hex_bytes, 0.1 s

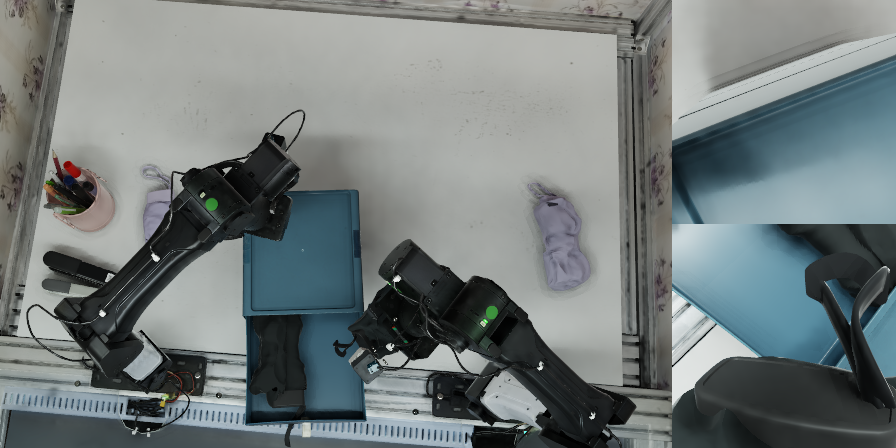R 71 1153 158, -43 90 1, -64 -31 70, 47. L -103 1192 332, 19 96 20, 94 -13 -30, 4. Camera 1455, 0 97 26, 100 0 0

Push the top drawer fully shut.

8A180C832845873742F7F800800800800800800F70
